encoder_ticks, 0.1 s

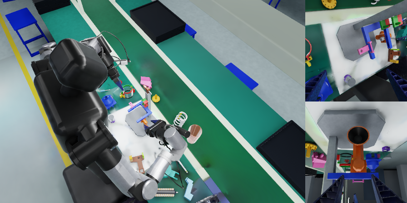R joints -19 -41 17 -98 -90 76 13, 295 -85 149, -5 74 -67, -100 -8 -1, 47. L joints -1 61 6 -136 83 78 60, 273 182 246, 22 -53 -82, -23 -85 48, 103. Camera 26 -536 1228, 29 45 -84, 83 -55 0
1835,1585,2244,938,1024,2916,2193,47,2038,2742,2112,502,2993,2940,2735,103

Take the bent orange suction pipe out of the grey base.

1837,1593,2240,943,1029,2920,2194,47,2038,2742,2112,502,2993,2940,2735,103
